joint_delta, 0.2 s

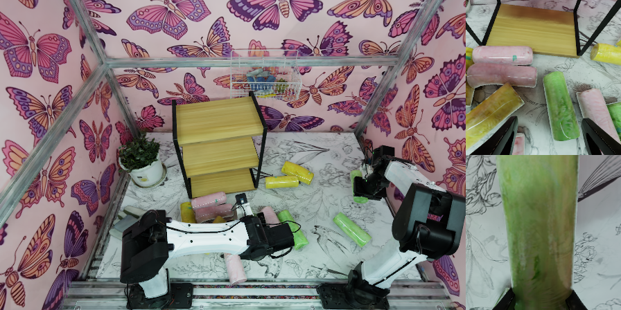R joints -19 99 68 -49 1 -6, 327 -417 80, 17 -6 -98, -23 -97 2, 39. L joints -76 96 67 -55 -50 -88, 202 38 141, 74 13 -66, 23 -97 8, 66. Camera -129 66 867, 64 1 -77, 0 -100 -1

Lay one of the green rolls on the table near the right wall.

R483554545526493522461 L480596586401484393501
